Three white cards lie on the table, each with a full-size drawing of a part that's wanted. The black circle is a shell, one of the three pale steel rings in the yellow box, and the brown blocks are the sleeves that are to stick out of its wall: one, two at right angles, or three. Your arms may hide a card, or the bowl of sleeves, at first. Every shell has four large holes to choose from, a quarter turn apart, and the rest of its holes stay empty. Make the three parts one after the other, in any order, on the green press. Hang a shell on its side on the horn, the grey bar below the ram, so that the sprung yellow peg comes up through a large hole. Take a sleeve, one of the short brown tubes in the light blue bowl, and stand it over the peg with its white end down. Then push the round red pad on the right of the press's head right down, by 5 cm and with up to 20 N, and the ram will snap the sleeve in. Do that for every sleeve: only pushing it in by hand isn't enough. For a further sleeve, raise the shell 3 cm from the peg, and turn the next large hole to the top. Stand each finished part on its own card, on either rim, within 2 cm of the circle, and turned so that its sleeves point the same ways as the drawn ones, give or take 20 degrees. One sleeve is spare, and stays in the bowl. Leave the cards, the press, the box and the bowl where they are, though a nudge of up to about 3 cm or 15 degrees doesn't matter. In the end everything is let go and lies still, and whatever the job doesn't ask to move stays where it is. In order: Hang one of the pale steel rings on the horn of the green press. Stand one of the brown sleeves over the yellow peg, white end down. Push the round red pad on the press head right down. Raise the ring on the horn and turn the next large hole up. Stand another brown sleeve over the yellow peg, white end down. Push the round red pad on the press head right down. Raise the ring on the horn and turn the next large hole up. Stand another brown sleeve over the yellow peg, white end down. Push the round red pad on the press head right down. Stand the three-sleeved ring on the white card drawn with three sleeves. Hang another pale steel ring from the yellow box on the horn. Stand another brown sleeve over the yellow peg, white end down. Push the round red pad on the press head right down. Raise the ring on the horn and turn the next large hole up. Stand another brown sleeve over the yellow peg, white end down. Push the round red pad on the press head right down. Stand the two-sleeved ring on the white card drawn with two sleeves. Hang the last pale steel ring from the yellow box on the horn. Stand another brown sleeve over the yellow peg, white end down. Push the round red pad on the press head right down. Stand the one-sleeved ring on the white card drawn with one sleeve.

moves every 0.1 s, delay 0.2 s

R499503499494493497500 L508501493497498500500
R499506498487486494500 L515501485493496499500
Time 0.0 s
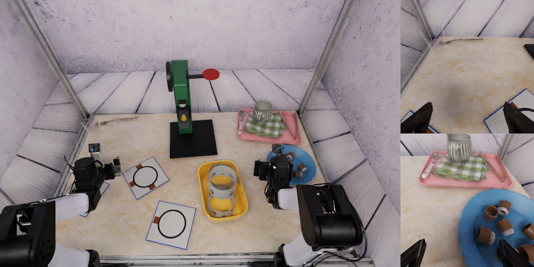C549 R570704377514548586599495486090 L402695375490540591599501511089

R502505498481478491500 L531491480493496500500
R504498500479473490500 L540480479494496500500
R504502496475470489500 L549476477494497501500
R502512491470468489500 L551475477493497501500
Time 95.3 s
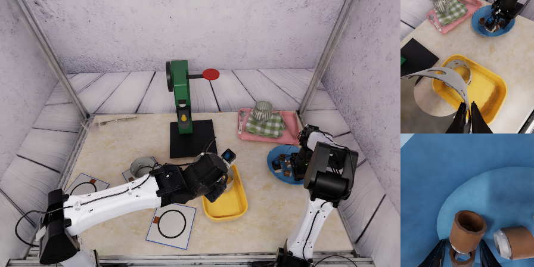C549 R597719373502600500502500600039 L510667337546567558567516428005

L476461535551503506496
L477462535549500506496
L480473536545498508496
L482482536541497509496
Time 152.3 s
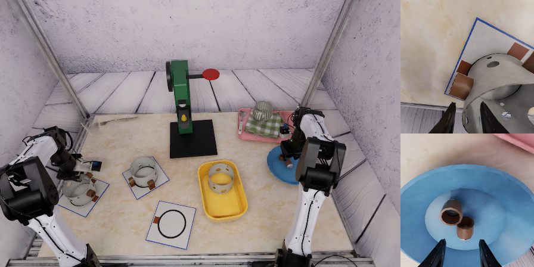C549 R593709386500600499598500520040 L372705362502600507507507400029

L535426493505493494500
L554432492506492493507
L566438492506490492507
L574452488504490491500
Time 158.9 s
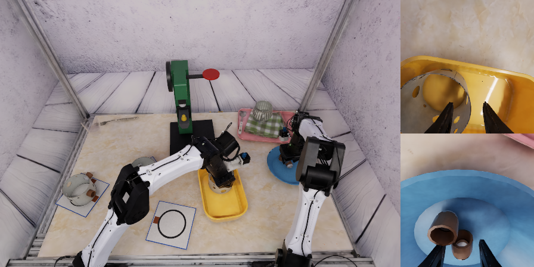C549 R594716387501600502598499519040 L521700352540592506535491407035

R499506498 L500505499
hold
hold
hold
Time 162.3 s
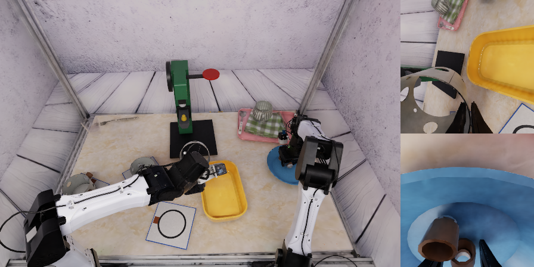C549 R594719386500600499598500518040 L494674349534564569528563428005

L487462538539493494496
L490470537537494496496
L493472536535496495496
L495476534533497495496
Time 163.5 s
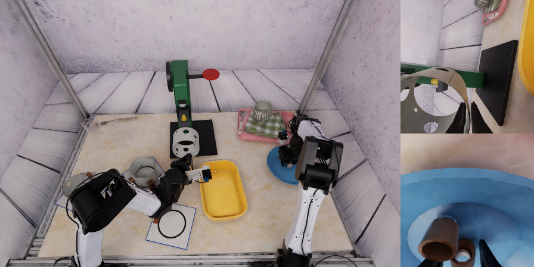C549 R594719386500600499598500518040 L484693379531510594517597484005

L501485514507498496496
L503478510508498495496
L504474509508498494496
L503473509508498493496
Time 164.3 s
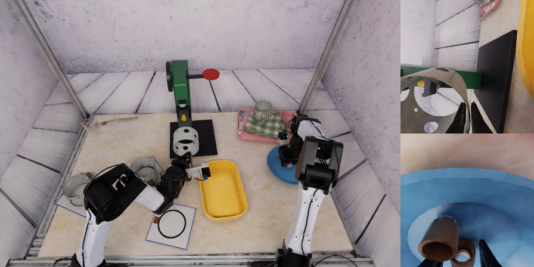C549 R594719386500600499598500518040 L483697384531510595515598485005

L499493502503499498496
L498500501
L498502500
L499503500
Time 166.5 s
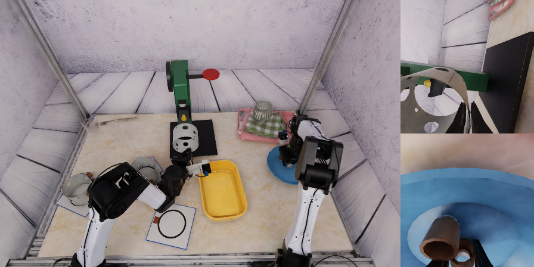C549 R594719386500600499598500518027 L483698387529505596518598490005

L504461521505501494496
R499480501502500500490 L504459525505502495496
R498459502503499500490 L503457532505502495496
R493445507513498504490 L501466537505502495496
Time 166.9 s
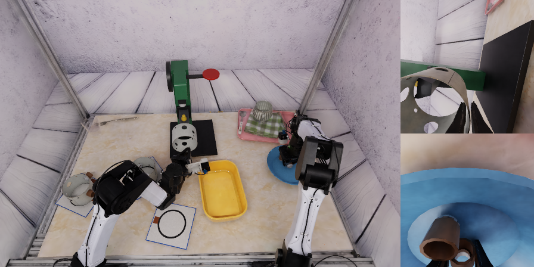C549 R594719386500600499598500518027 L482700391527506596517598489005

R488438511521497508490 L499474542505502495495
R468430513532495514490 L495475540508500494495
R451429516539493519490 L493483530508500494495
R439435516542489523490 L494498518505499496495
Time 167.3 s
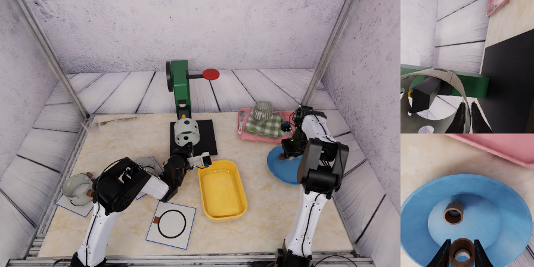C549 R592704388498599511598500519027 L484697399529505596519598489006

R433438520545486525490 L499506510503500497495
R430443521545483526490 L505506505503502497495
R429446519544481527490 L505506504502502497495
R429446518543478527490 L504507503502502498495
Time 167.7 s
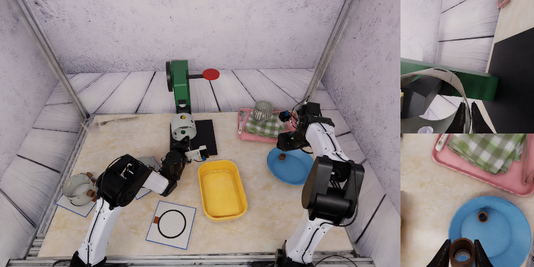C549 R577686388479587545596508528027 L481698405526501597522597494006

R429444516542475527490 L504507502501502498495
R429453515538474526490 L504503502501502498495
R430463513535473525490 L503501502
R429465510532472523490 L503501502
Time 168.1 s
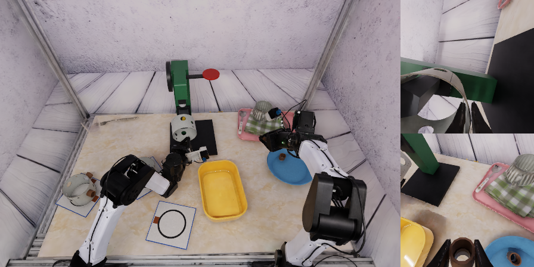C549 R558677392452559565586516549027 L481700405527498596523597496006

R429464508531472521490 L503501502
R426461509531472519490 L503501502
R424457509531472517490 L503501502
R426464510527475514490 L503501502
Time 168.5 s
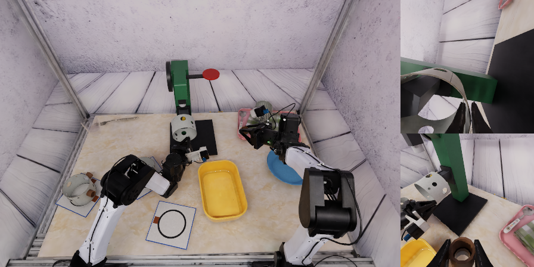C549 R537671397427529562567515573027 L481699405527497596523597496006

R429467513524478512490 L502502501
R441475513519486509490 L501503501
R451484513513492506490 L501504501
R468491508508496504490 L500503500
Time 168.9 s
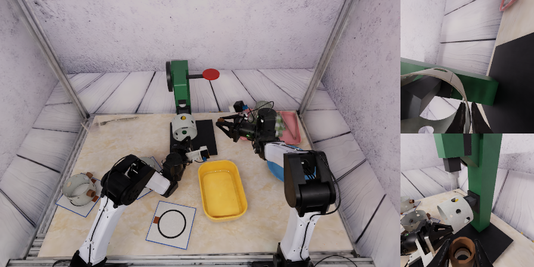C549 R513666403411508546546506588027 L482699406527497596524597496006

R479494506505498503490 L500503500
R491496504503499502490
R496497504503500502490
R497498503503500502490
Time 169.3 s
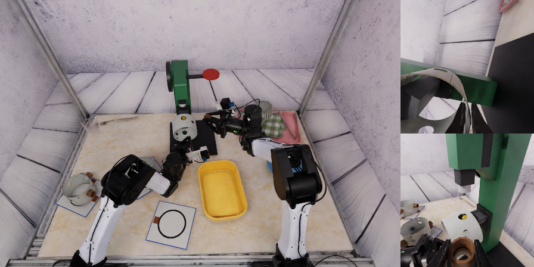C549 R502664405408504539540502592027 L482699406528497596525597496006

R497499502
R497499502503500501490
R497498502503500501490
R497498501
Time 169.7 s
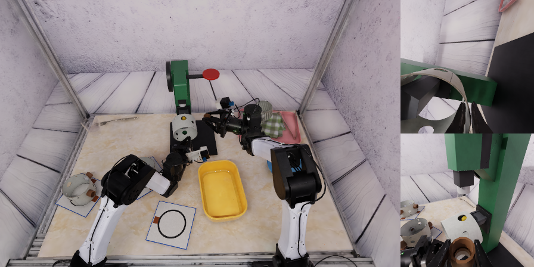C549 R502664406408503539540502592027 L482699406528497596525597496006

R498498501
R499498500
hold
hold
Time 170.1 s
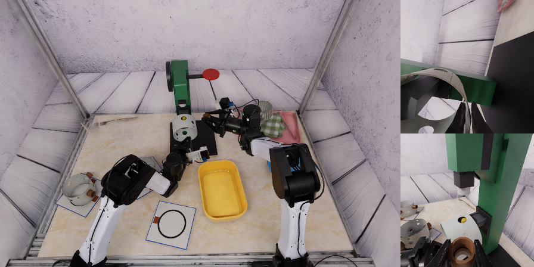C549 R501663406408502539539500592027 L482700406528498596524597495006

hold
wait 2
L502500499498503498495
L504502499494507496495
L503501499494507496495
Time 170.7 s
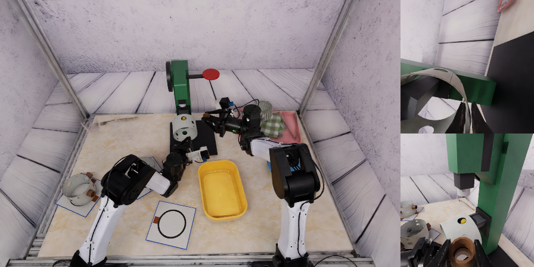C549 R501663406408501539539500592027 L482700406528498596524597495006

L501502500495506497495
L501502499495504498495
L500502498496503499495
L500503498496502500495
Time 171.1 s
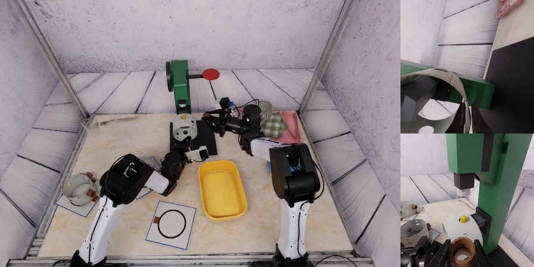C549 R501663406408501539539500592027 L483700406532498595528596492006

L500503498496501500495
L500503498496501501495
L500503498496501501495
L500503498496501501495
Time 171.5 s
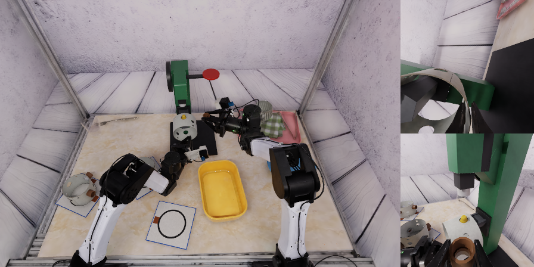C549 R501663406408501539539500592027 L483700406533498594529595492006

L500503498
L500503499
L500503500
L500503500
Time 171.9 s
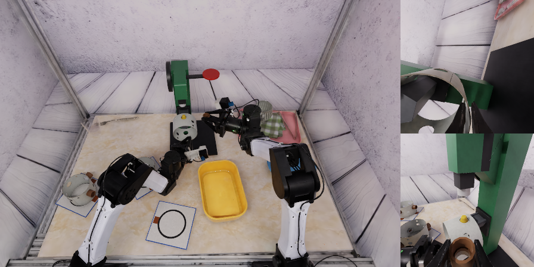C549 R501663406408501539539500592027 L483700406534501594528595489006

L500503500
L500503500
L500503500
L500503500
L500502500
L500502500
L500502500
L500502500
L500502500
L500502500
L500502500
R490503506499501500490 L500502500500500500523
R481506512498503500490 L500502500500500500523
R468508516498502500490 L500501500500500500518
R462511517497502499490 L500492500504499498500
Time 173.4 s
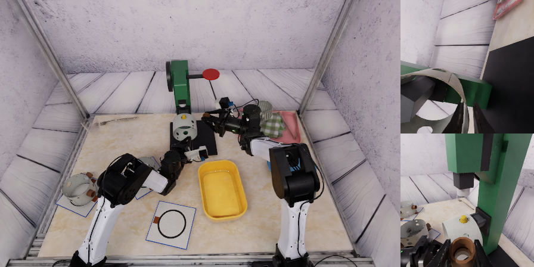C549 R500663407408501540540500592027 L483701406535503594527595487018

R464510515497501499490 L497495486503499499500
R469508514 L494499472501499499500
R477506512 L492493469502499499500
R481506511 L492488475503499498500
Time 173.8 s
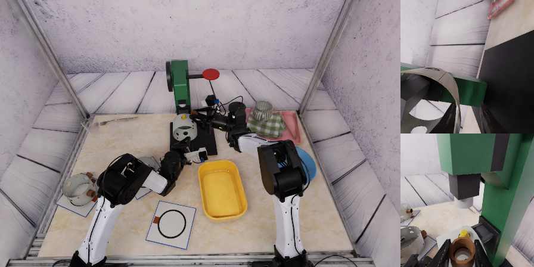C549 R488665411408502539539500592027 L482702404535505593526595485028

R484506510 L496487486504499497500
R484506509499501500490 L499479495506498496500
R487505507 L501472500508498495500
R489505505500500500490 L501471501508498495500
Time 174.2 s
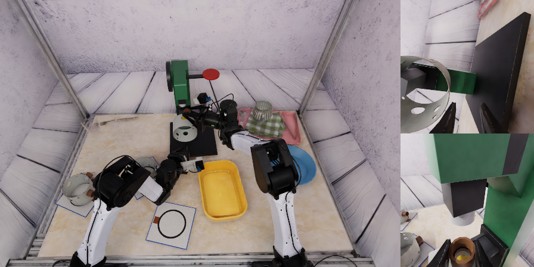C549 R482665414408502540540500592027 L479706396536510593523595481028

R493505503 L502472501508498495500
R495505503501500501490 L502473501508498495500
R497509502 L502477501507499495500
R498513501 L501484501505499497500
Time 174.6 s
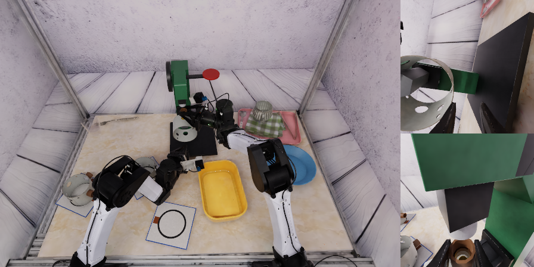C549 R479665416408502540540500592027 L479705396535509593523595482028

R498510501 L501492500503500498500
R499507500 L501497501
R499506500
R499505500
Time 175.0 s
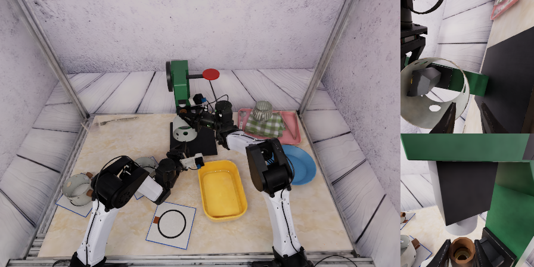C549 R478667416408502540540500592027 L479699396534502594528595488028

R499505500
R500505500
R500505499
R500505500
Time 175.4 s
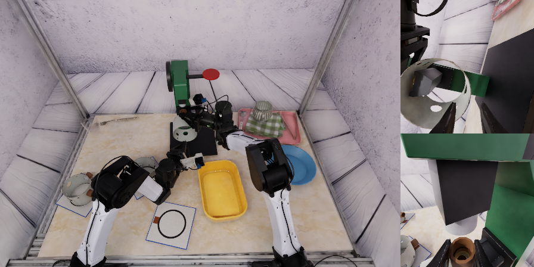C549 R478667416408501540540499592027 L479699396534501594528595489028

R500505500 L500502500
R500505500 L500503500
R500505500 L500503499
R500505500 L500503499
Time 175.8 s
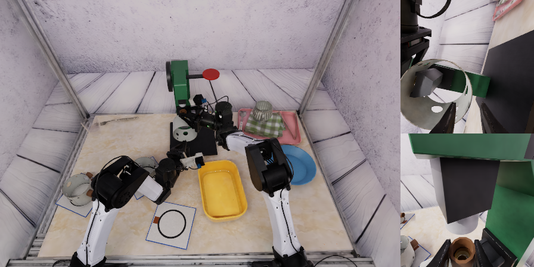C549 R478667416408500540540499592027 L479699397534501594528595489028

R500504500 L500503500
R500503500 L500503500
R500503500 L500503500
R500502500 L500503500
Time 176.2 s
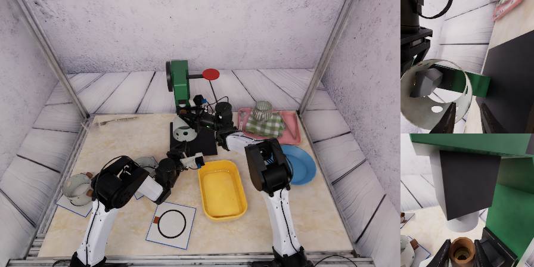C549 R478668416408500540540499592027 L479699397534501594528595489028

R500502500 L500503500
L500503500
R500502500 L500502500
L499502500
L500502500
L500502499
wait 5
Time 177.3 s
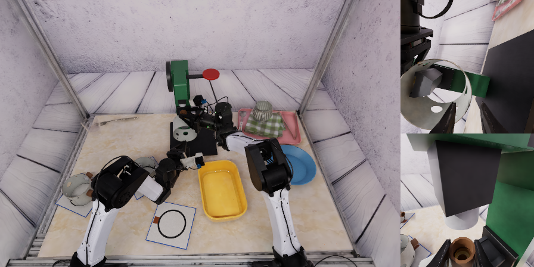C549 R478669416408501540540499592027 L479699397534501594528595489028

R500500500500500500522
R500500500500500500522
R500499500500500500517
hold
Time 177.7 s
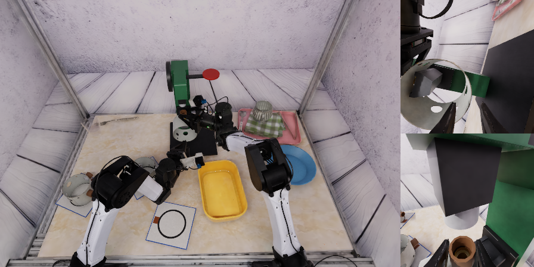C549 R478669416409501540540500591039 L479699397534501594528595489028

hold
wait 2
L500501500
R512483492503498501500 L493486499499493490511
R525467485505497502500 L485471499498486480511
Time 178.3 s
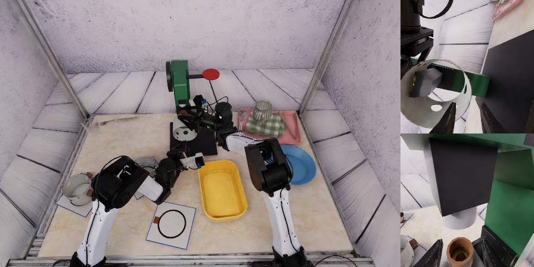C549 R478669416409501541541500591047 L479699397534501594528595489028

R538461479504499501500 L478464494496478467506
R546452478505503501500 L475457491497473457500
R550439476504509501460 L475460490497470451500
R549433474502514500460 L477468490496468449500
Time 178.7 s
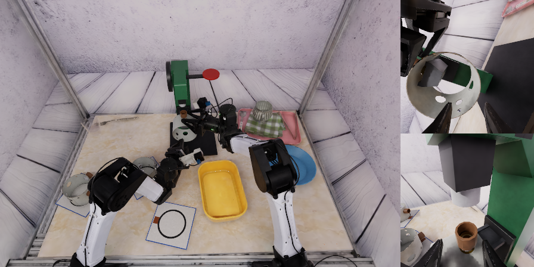C549 R484669412408504540540503591047 L477694395523500597546588489039

R543426475501516499479 L478474492496469451500
R539423478501519498500 L479474492497471454500
R532415488502520498500 L482480496497477463500
R527411495502520499500 L485487499496482471500
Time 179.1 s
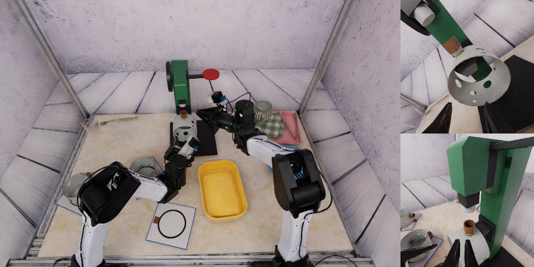C549 R497652403413505549550505587005 L476685391496503600582557501039

R519424517501519498500 L486498511497488483500
R514437533499518497500 L488505519497493492500
R512454544499515498500 L487506519498495498500
R512471553498512498500 L487509517498496501500
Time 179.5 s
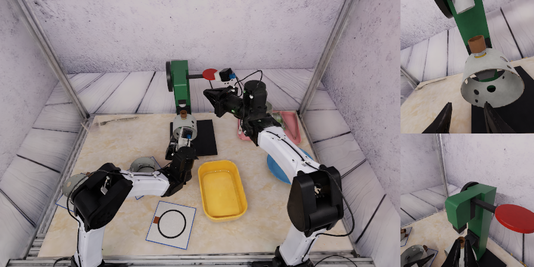C549 R504626403423505564564503577004 L474681392483510598594533513039

R513489555499508498500 L493509510498498502500
R514492554501504499500 L498505506
R516492543505502500500 L500501505
R515491532508499501500 L500501506
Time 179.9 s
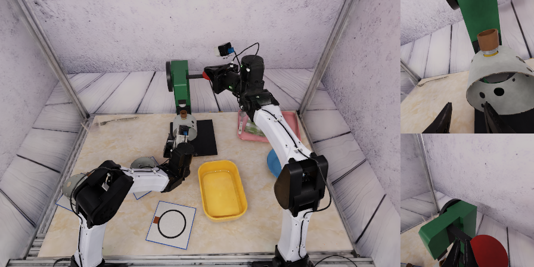C549 R505617419430506571571503570004 L470683395479511597593532517039

R506498509509491500500 L500501505
R499499494510484500500 L500501505
R496510482511472500500 L499500505
R496528478508463499500 L499500504
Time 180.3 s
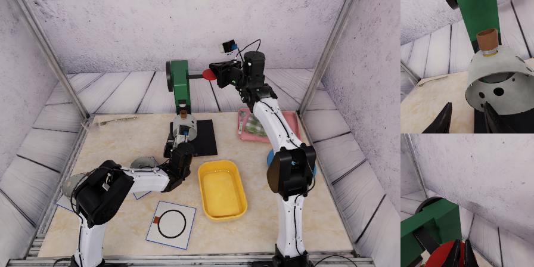C549 R508622430429507570570504571004 L471683396479511597593532517039

R498538479506459499500 L499499502
R499546483502459498500 L499500501
R496557491493467498500
R495566497484476497500
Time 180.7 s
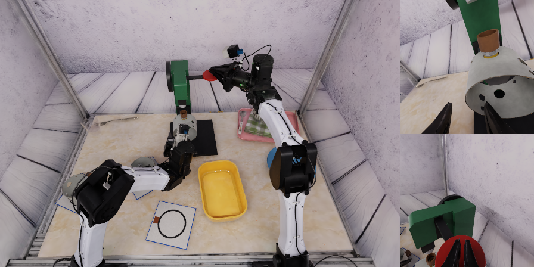C549 R508624426411499545545494589004 L471683397478511597593532517039

R496581505475488496500
R498593514468496495500
R499599516465500494500
R499605516463502493500
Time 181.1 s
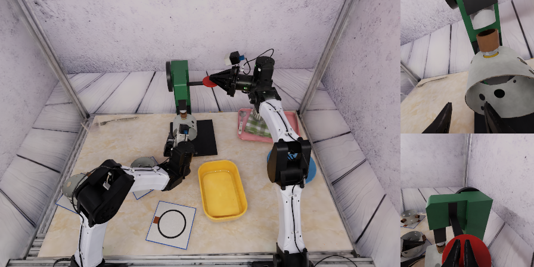C549 R508631424403500525525494597004 L470683397479512597593532517039

R499609517463503493500
R499618517460504493500
R499617517460504493500
R499616517461504493500
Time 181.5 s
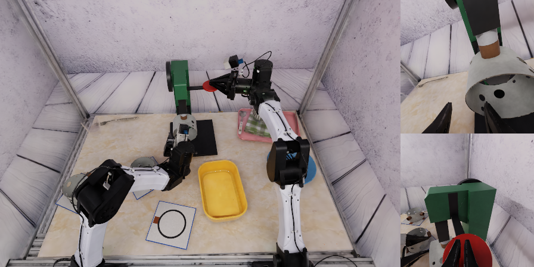C549 R507636424403502523523499597004 L470683397479512597593533517039

R499616517461504493500
R499616517461504493500
R499616517461504493500
R499616517461504493500
R499616517461504493500
R499616517461504493500
R499616517461504493500
R499616517460504493500
R499583514471503495500
R500549511482503497500
R500527506490502498500
R500508502497501499500
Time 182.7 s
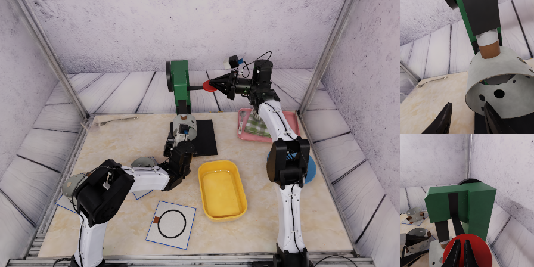C549 R507636424403502523523498597004 L470683397479512597593533517039

R501486501504504501500
R503463499511507502500
R505457509506524503500 L500501504500501500500
R508452517500539504500 L499503509
R509448515497545504500 L498503512500502499500
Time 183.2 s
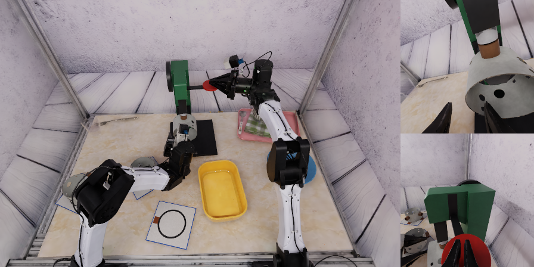C549 R508635425403501526526497597004 L470683397479512597593533517039

R511444512498546503500 L498502513
R517432500502537503500 L498500512
R523423490506530504500 L500499512
R535436475508517503536 L500498511
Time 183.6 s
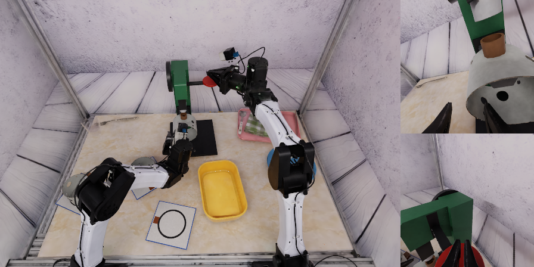C549 R506626428419504558558501581004 L469685400479513597593533516039

R542448462511507503536 L499497510
R545466460508504502519 L499497507
R544476466507504501500 L501497504
R530486480506503500500 L502499502
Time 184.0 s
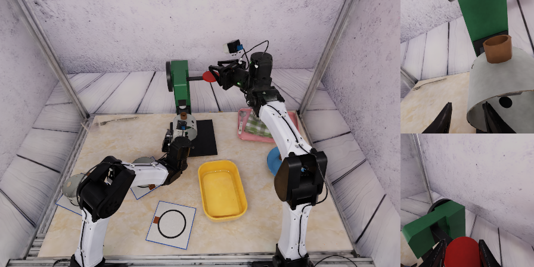C549 R513617421429505571571502571039 L468685403480513597593532515039

R520496489504502500500 L503499501
R511491494505501500500 L503498501
R508484494507500500500 L503498501
R506473492509500501500 L502498501
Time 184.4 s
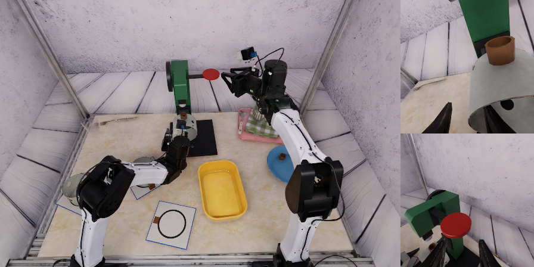C549 R522622417432508573574505568039 L468685404480513597593532515039

R506472492509500501500 L502498501
R506472492509500501500 L501498500
R506472492509500501500
R505474492509500501500
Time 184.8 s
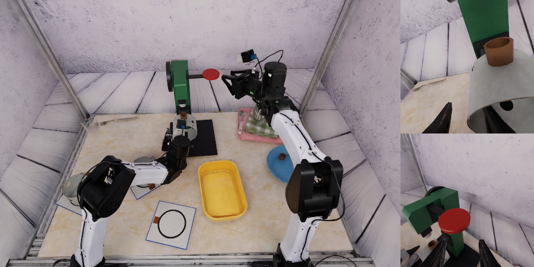C549 R522623417432509573574505567039 L468685404480512597594532515039

R503477493508500500500
R501485495505500500500
R500495499
R500502502
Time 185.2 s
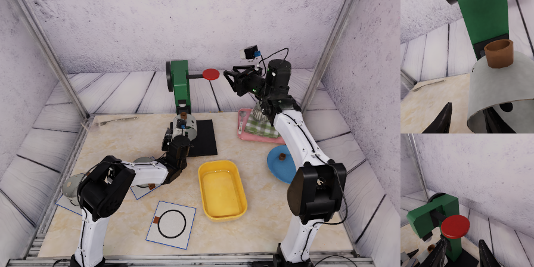C549 R524617415432504574574501568039 L468684404480512597594532515039

R500503502
R500503502
R500503502
R500503502
R500503502
R500503502
R500503502
R500502502
R500503502
R500503502
